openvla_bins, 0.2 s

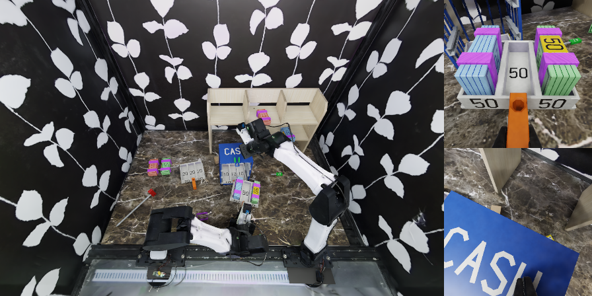R 103 7 856, -31 11 94, 86 -39 33, 2. L 94 279 801, 17 -47 87, 97 23 -7, 16. Camera 883, 1 -64 -77

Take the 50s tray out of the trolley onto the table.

128 128 128 128 128 128 6 133 129 127 129 140 142 0
